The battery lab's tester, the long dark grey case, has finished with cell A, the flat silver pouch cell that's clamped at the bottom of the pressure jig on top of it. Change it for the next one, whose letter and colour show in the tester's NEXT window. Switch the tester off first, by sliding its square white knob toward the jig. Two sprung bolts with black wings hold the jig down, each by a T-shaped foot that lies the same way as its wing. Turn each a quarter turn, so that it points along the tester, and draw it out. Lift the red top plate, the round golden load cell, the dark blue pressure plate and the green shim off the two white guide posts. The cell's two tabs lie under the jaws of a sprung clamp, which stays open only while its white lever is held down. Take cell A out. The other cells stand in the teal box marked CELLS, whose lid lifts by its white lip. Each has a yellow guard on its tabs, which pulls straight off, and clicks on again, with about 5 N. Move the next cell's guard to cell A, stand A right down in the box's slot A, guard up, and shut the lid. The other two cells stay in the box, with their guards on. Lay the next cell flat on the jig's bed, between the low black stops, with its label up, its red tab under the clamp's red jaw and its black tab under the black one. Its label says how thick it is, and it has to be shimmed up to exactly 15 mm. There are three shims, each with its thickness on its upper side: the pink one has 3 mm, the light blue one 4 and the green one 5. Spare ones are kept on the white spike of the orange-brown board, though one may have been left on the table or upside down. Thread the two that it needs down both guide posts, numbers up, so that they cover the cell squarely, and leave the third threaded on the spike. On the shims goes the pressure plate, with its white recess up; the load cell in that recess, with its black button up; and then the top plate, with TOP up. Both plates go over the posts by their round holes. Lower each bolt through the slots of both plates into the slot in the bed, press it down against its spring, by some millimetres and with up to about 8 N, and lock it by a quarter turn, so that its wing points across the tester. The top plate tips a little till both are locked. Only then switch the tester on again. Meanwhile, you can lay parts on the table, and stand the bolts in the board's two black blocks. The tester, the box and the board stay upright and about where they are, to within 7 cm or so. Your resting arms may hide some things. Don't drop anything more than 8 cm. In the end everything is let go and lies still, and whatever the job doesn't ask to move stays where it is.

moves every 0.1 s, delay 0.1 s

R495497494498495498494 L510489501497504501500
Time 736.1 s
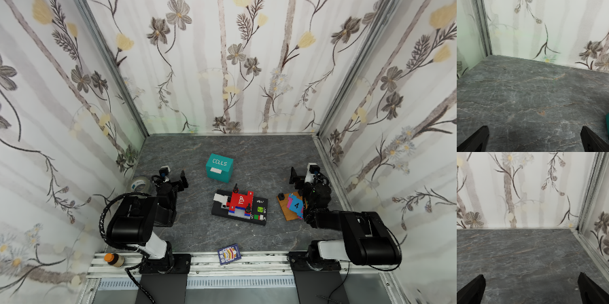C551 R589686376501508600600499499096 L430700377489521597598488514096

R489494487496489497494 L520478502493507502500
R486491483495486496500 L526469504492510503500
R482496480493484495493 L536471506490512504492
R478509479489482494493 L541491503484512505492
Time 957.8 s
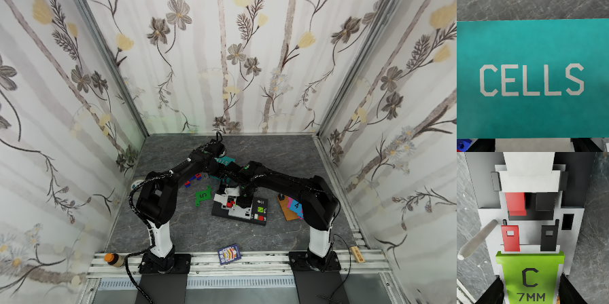C551 R518708342500600499521501598054 L484705382515593533592498462078

L500498501
L500498500
L500497501
L497482494
L494467488
L488461482498500492495
L484462480496501485495
L480475477493502479494
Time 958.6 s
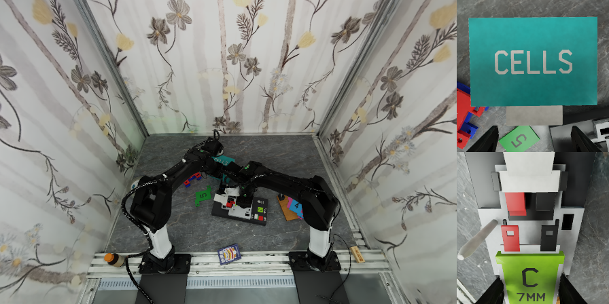C551 R518708342500600499521501598054 L480695378521592533593492463074

L481490470490504477494
L490501463488507476494
L498501461489508475494
L508500461490508473494
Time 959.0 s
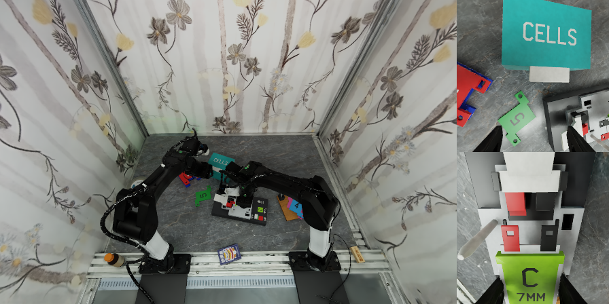C551 R518708342500600499521501598054 L472693371537589526590472467067

L514500461491508472494
L523502464492508471494
L529503468493507471494
L532503475495506472494
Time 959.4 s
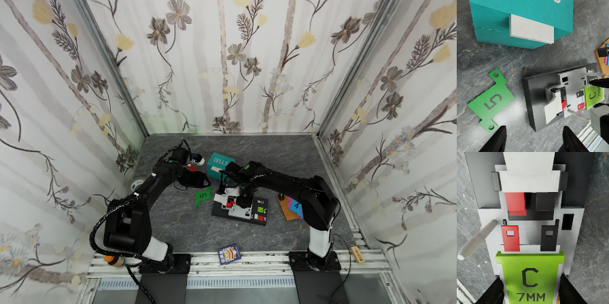C551 R518708342500600499521501598054 L473696356561578513578445470057

L531502483496505474494
L528500490497504477494
L521496497499503483494
L517498500500503486494
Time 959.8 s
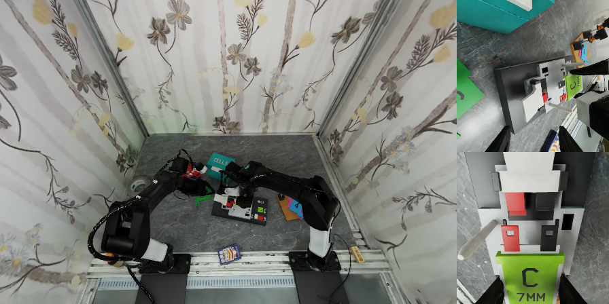C551 R518708342500600499521501598054 L479699350575566508566430473049

L514501500500503488494
L513505498499503489494
L512507498498503490494
L511508499498503491494
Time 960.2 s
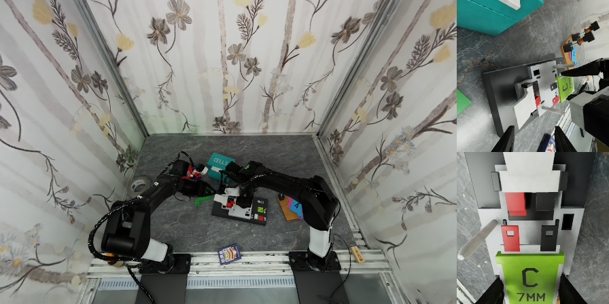C551 R518708342500600499521501598054 L481700350579560508560425472040

L511509499497503491494
L510509498497503491494
L509507498498502492494
L508504499498502494494
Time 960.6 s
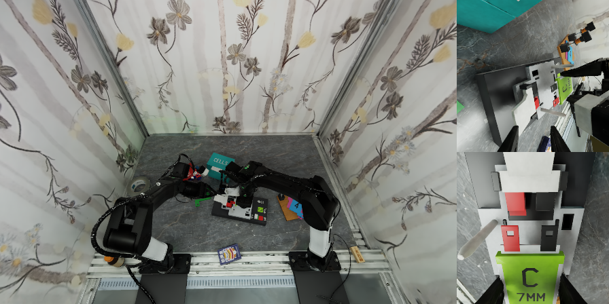C551 R518708342500600499521501598054 L483703349582557507556422473033

L507501500499502495494
L506500500499503496494
L506501499499503496494
L506501499498503496494
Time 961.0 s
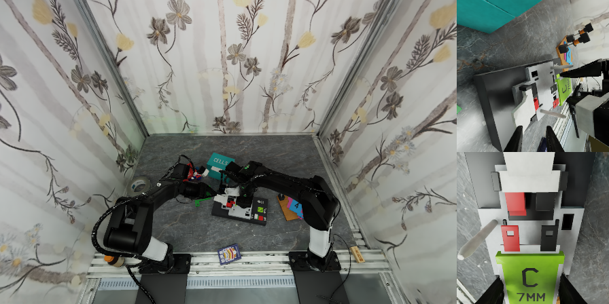C551 R518708342500600499521501598054 L483703350583555507555421474023

L505501499499503497494
L504499499500502498494
L503498500501502499494
L502498501501501499494
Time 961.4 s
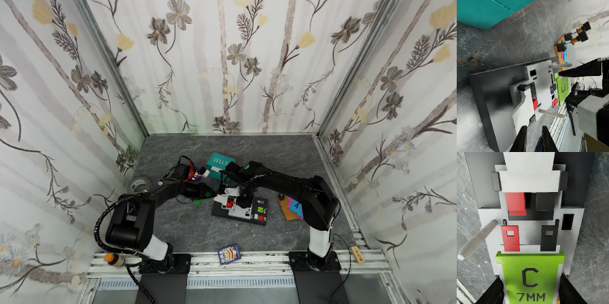C551 R518708342500600499521501598054 L484704349585553505552419474015

L501498501501501500495
L501499501501501500495
L501499501501500500495
L500499501501500500495
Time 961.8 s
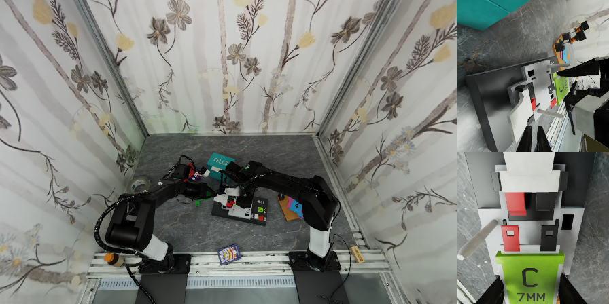C551 R518708342500600499521501598054 L485703349585552505552419473004

hold
hold
hold
L500510501
L502519501
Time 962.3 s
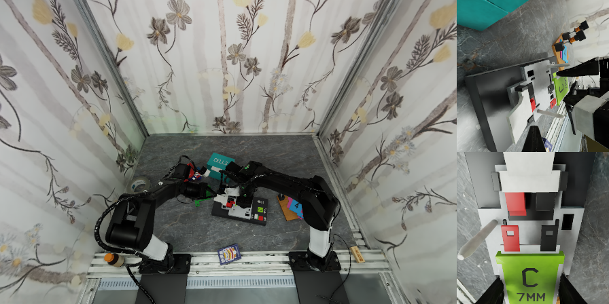C551 R518708342500600499521501598054 L485703349585552505551419473000

L500526500
L497529497
R500510500 L496526497
R500517500501500499500 L496523498
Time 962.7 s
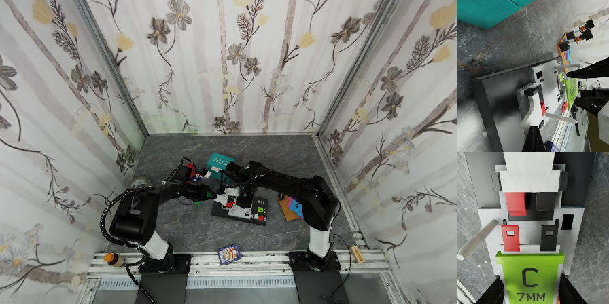C551 R518708342500600499521501598054 L485709350586552505551418472000

R501520500 L495522497
R501521500 L494519496498498503500
R499519501 L494516496498498504500
R499519501 L493514496497498504500
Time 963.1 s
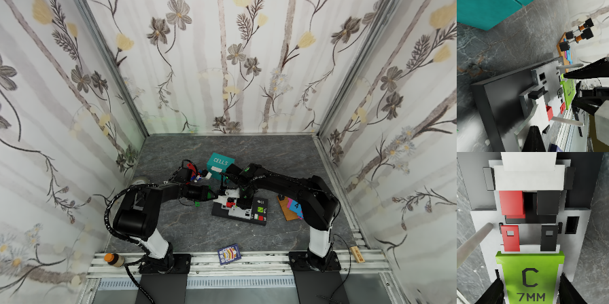C551 R518711342499600500521500598054 L486711351587550505549418470000

R499517500 L493515496497497504500
R500516499 L493515496497497504500
R501513499 L493514495497497504500
R501512498 L494514495496498504500
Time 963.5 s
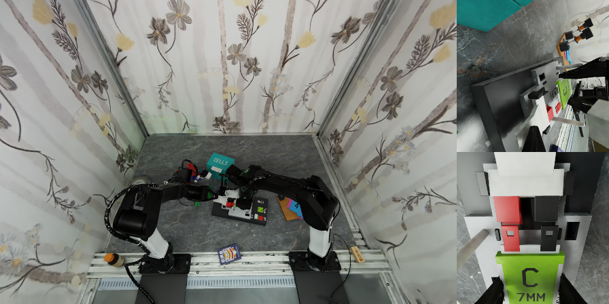C551 R518713342498600501521499598054 L486712351587549505548418469000

R502512498 L494512495496498504500
R499512498499500497500 L495509496496498504500
R496510499 L496506497497499503500
R493508500 L497505497498499502500
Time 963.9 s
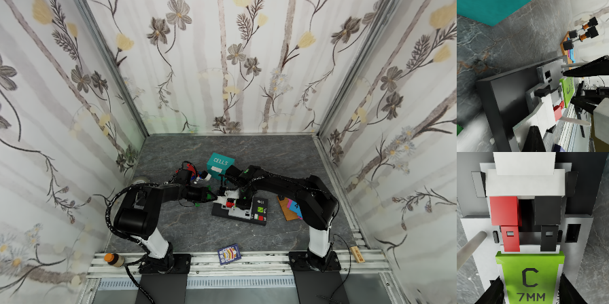C551 R518714342499600502520498598054 L485714350586551505550418470000

R490508500 L497504498498499502500
R490507500 L498504498
R490506500 L499503498
R492500501 L501499499
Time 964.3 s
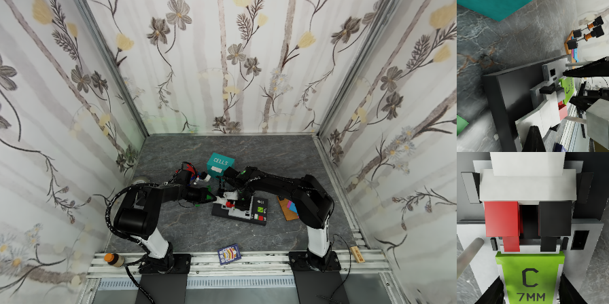C551 R517717342503600500520499598054 L484715349585553505552419473000

R493496502 L501498500
R493496502 L501498500
R493496502 L501498501
R494497502 L502498501
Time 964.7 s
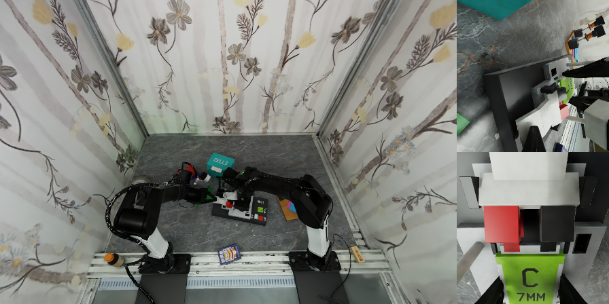C551 R516716342502600500521499598054 L484715349585553505552419473000

R496498501 L501498501
L501498500
L501498500
L501498500
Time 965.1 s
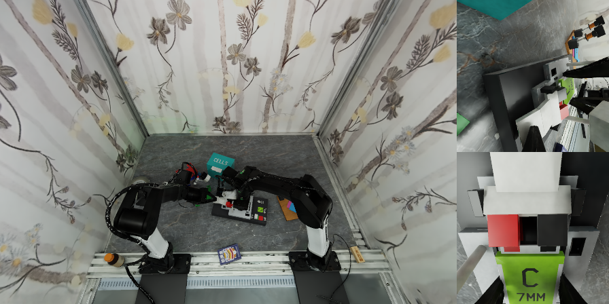C551 R515716342501600500521500598054 L484715349585553505552419473000

L501498500
L501498500
R500502500 L501498500
R500503499 L501498500
R500504499
R500505499
R501504499
R502504499
R503504498
R503504498
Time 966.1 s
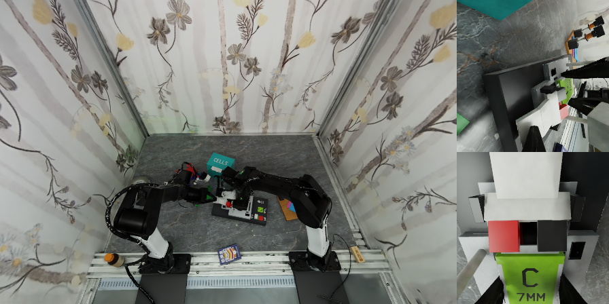C551 R515716343500600501521499598054 L484715349585553505552419473000

R503504498
R503504498
R504504498
R504504498
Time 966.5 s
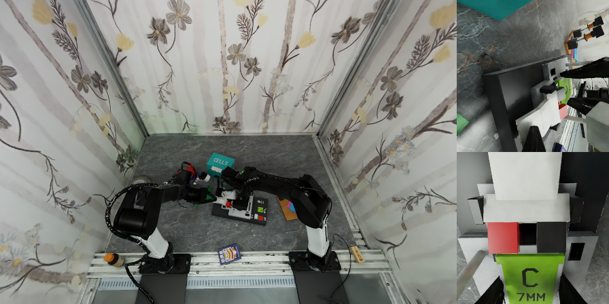C551 R515717343500600501521499598054 L484715349585553505552419473000

R503502498
R503502499
R502502499
R502502499
R502502499
R502502499
R502502499
R502502499
R502502499
R502502499
R503502499
R503502498
R504502498
R504502498
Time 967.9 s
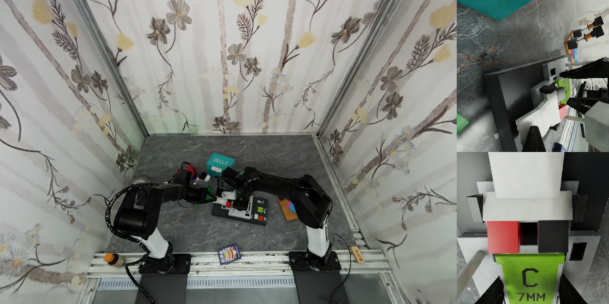C551 R515717343499600501521499598054 L484715349585553505552419473000

R504502498
R504502498
R504502498
R504502498
R504502498
R504502498
R504502498
R504502498
R504502498
R504501498
R504502498
R504502498
R504502498
R504501498
R504501498
R505501498
R505502498
R505501498
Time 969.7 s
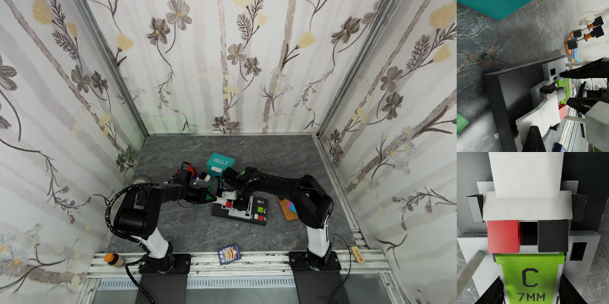C551 R515717343498600502521499598054 L484715349585553505552419473000

R505501498
R505502499
R505502498
R505502498
R505502498
R505501498
R505501498
R505502498
R505501498
R505502498
R505502498
R505502498
R503499499498500497500
R501496499498499496500
R501496499498500496500
R500496500
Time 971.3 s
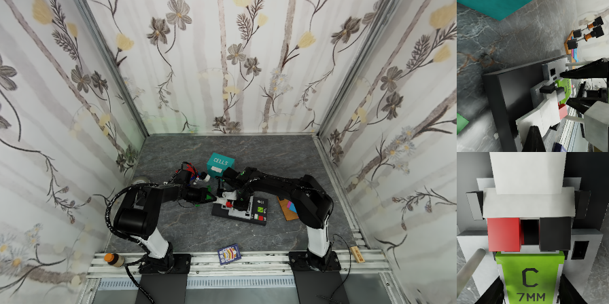C551 R515717342500600501521499598054 L484715349585553505552419473000

R500495500
R500495501
R500495500
R499495500
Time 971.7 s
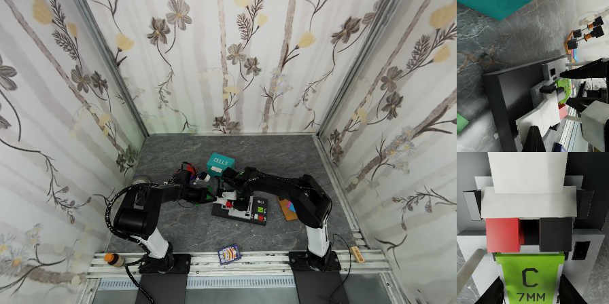C551 R515717342501600500521500598054 L484715349585553505552419473000

R499495501
R499495501
R499496501
R498496501
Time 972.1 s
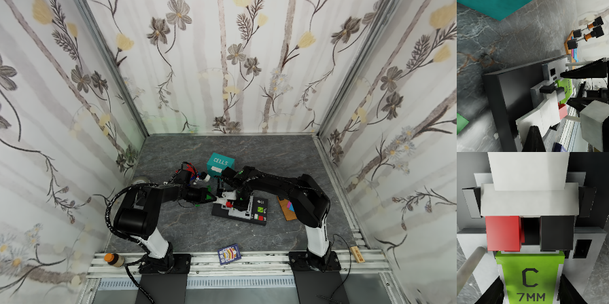C551 R516717342503600499521501598054 L484715349585553505552419473000

R496497502
R496497502502499502500
R496497503502499503500
R494499503
R493500504501499502500
R493501504
R492502504
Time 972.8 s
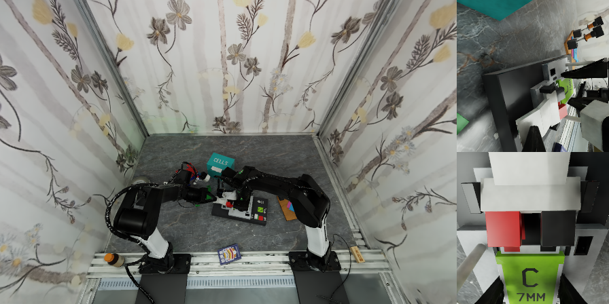C551 R516716342503600499521500598054 L484715349585553505552419473000

R495503503
R497503502
R497502502
R497502502
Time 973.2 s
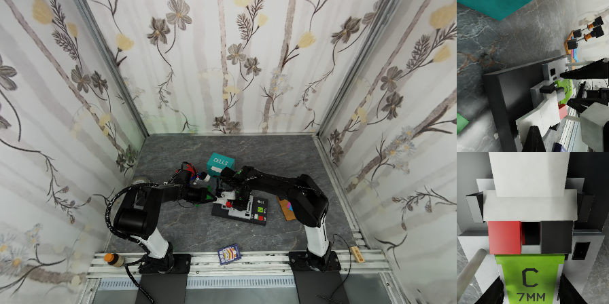C551 R515717342504600499520500598054 L484715349585553505552419473000

R497502502
R498502502
R498501502
R498502502
R498501502
R498501502
R498501502
R498501502
R498501502
R498501502
R498501501
R498502501
R499502502501500502500
R500502502
R500503502500500503500
R499503501500500503514
R499503501501500503514
R501503499501500502510
R503502497
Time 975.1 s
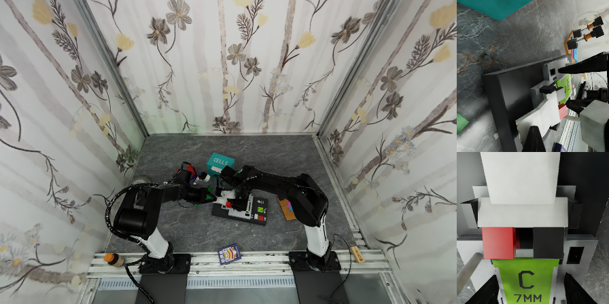C551 R514717344501600499520500598067 L484715349585553505552419473000

R503501497
R503501497
R503501497
R503501497
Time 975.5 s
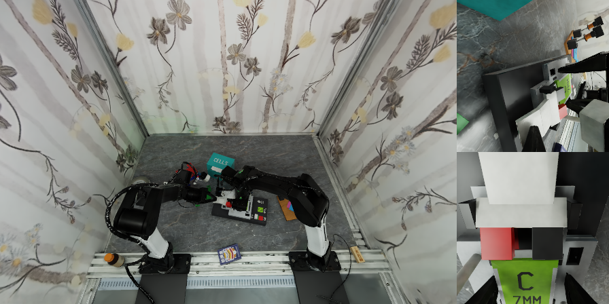C551 R514717344500600500520500598067 L484715349585553505552419473000

R503501497
R503501497
R503501497 L500491500
R503501497 L500484500
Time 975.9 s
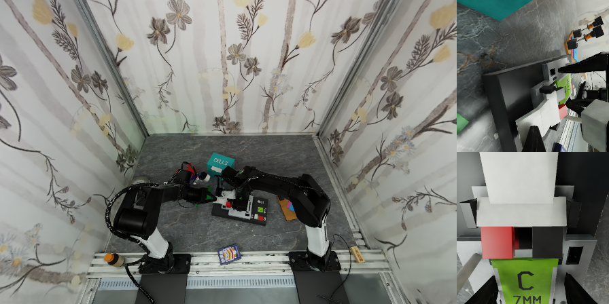C551 R514717344499600501520500598067 L484715349585553505552419473000

R503501498 L500483500
R503501498 L499485499
R503501497 L497489497
R503501498 L496491497497500501500
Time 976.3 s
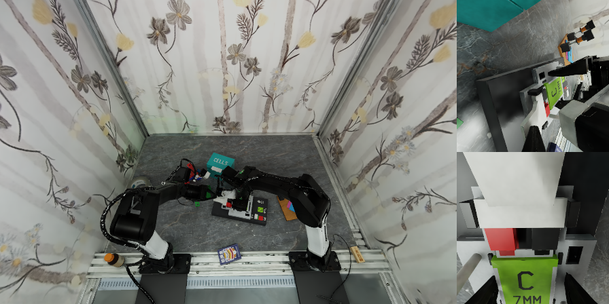C551 R514717344499600501521500598067 L484709350585552506551419471000

R503501498 L496490497
R503501498 L496490497
R503501498 L496488499
R503501498 L496488500
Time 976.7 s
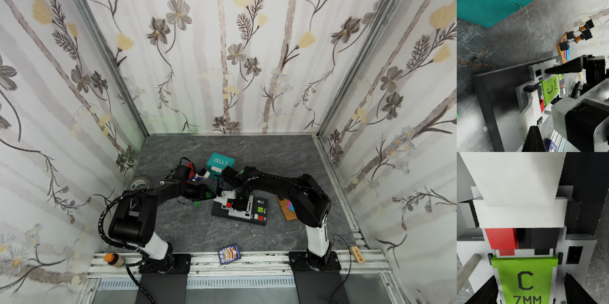C551 R514717344499600501521500598067 L484707349585553505552419474000

R503501498 L496489500
R503501498 L497492500
R503501498 L498494499
R503501498 L499495499
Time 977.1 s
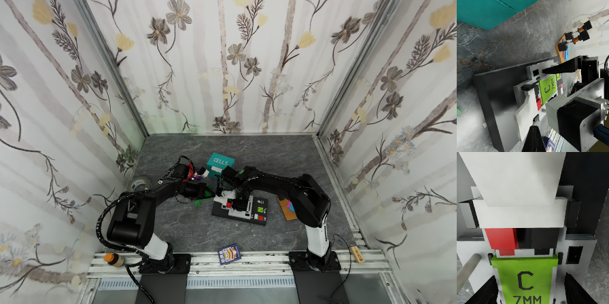C551 R514717344499600501521500598067 L483705350585553505552419474000

R503501498 L499495500
R503501498 L499495500
R502501498 L499495501
R501501499 L499495501
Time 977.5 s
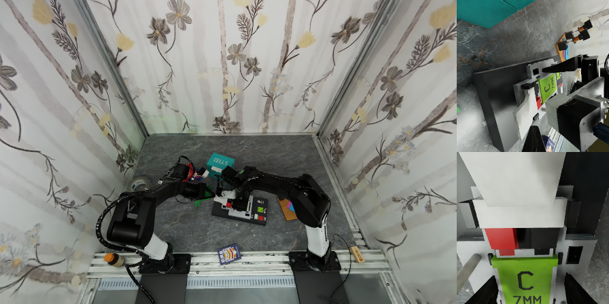C551 R514717344499600501521500598067 L483705349584553504553419474000

R501501499 L500497501
R501501499
R502501499
R501501499
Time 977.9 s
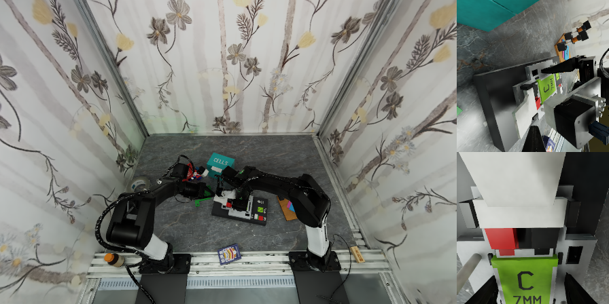C551 R514717344499600501521500598067 L483704350585553505552419473000

R501501499
R501501499
R501501499
R501501499
R501487499 L487490499500502501506
R501472499 L474481499501503503506
R503458499500503500500 L475477500504508508512
R500444505503506503500 L484480495505514513510
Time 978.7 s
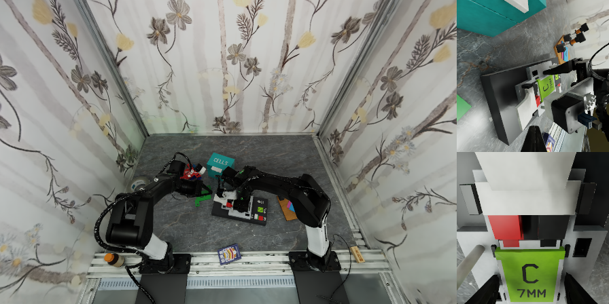C551 R517715341504600496521503598067 L476698353584554507554421470006

R496449508505506505500 L494492489502514512506
R504453508508512507500 L493503490501515516510
R512458509510518508500 L490513492500516519510
R520464509512523508500 L487516499502518523514
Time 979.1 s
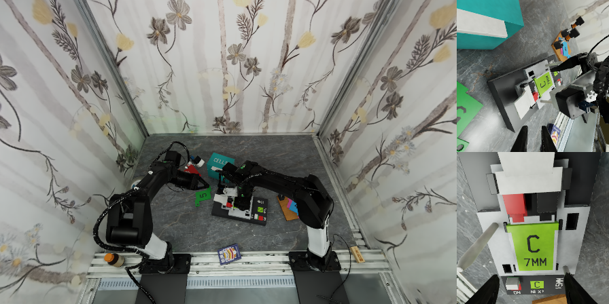C551 R518708341504600497528502596067 L475692354580560502555428457018

R526470511512526507500 L485517503504519524510
R527476514513528507500 L483523501504520525514
R525479516514528507500 L483529499503520525510
R524481517515528508500 L484533498504520526514
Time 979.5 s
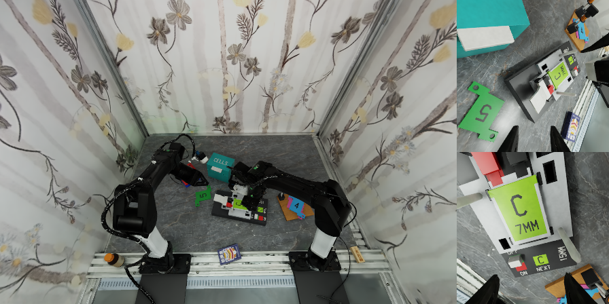C551 R529703338504600500550498587067 L472692359568574496558443441036

R523481518516528509500 L484533498504520526510
R523482519516528509500 L485533499505520526515
R522482520517528509500 L484533500506520526510
R522484521517527508500 L485534500506520526512
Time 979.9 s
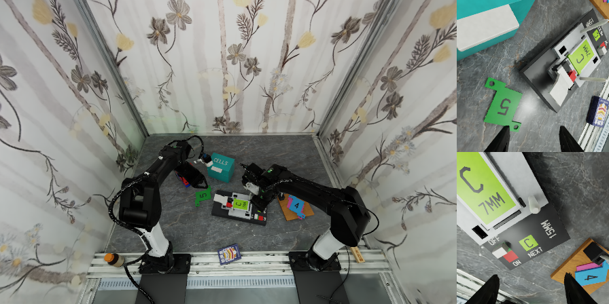C551 R541703338504600507573493568067 L470699360548587491554462425057

R523485521517527508500 L485534501507520526507
R524486521517528507500 L486534503508519525510
R524486521517528507500 L486533504509519525506
R524486521518528507500 L486534503508519526500
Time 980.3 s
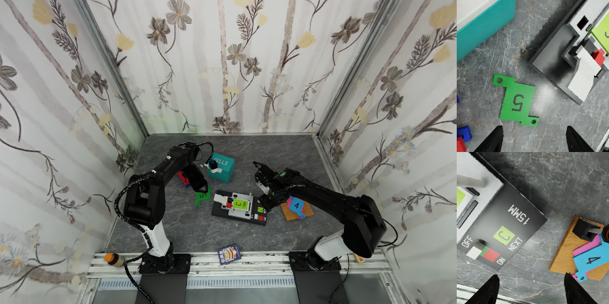C551 R550704338505599512587490549067 L469705361532594491546477414068

R525487521518528507500 L486537500507519527500
R526488522518528507500 L485542499506517525500
R526488522518528506500 L485544498506515524500
R526489523518527506500 L485534500505510518500
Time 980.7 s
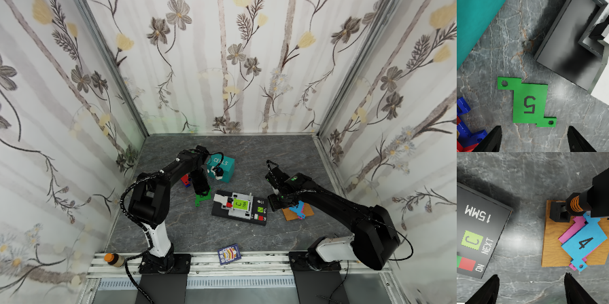C551 R562706337508598518597488519067 L469714361511599496530493405069

R526490523518527506500 L487524501503506514500
R527491523519527505500 L489514502502503510500
R527491523519527505500 L490512499500501509500
R527492523519527504500 L491512496499501508500
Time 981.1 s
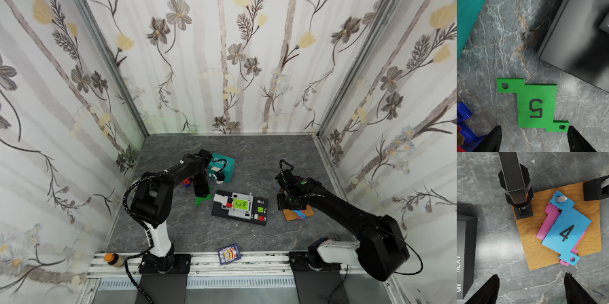C551 R571708337512597521599489493067 L468716363505600500526499403069

R527492524519528504500 L491512495498500508500
R525494524519526503500 L493511495498500506500
R521495524519524503500 L495508495498500504500
R517493525518520503500 L497504497
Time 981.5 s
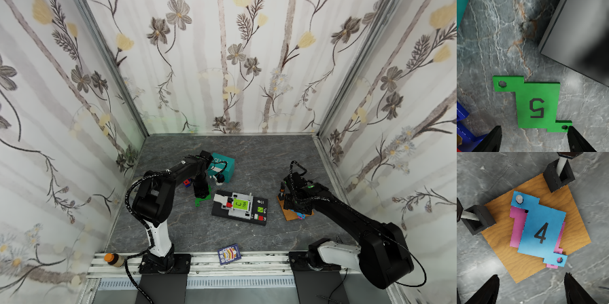C551 R580713337517596523594491467067 L466719362500600499525499403069

R511493526517516502500
R507492526516512502500
R504492525515509501500
R504492524514508501500
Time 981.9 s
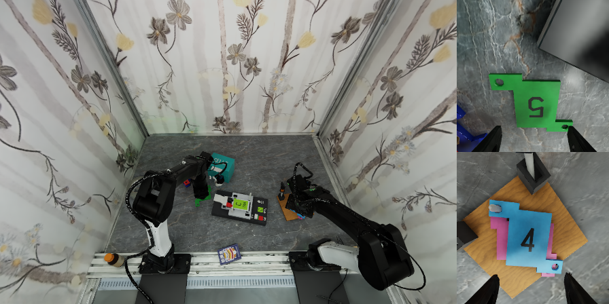C551 R583716337519595524589494456067 L465719361499600499525499403069

R504492524514508500500
R505493524513508500500
R505494523513508500500
R504491523513506500500
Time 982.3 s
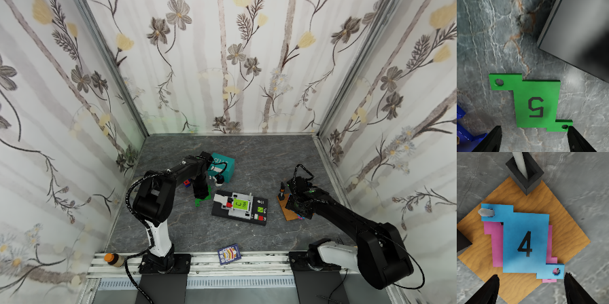C551 R584718337520595525587495451067 L465719361499600499525499403069

R503488523513504499500
R502485524512503499500
R502485524512503499500
R502485523511503499500
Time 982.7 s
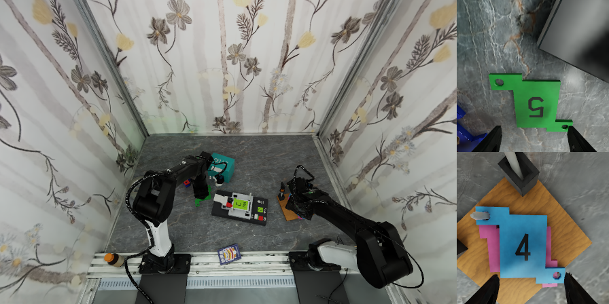C551 R584719337520594526586495449067 L465719361499600499525499403069

R502485522511503499500
R501486520510502500500
R500487517508501500500
R499488513506501501500
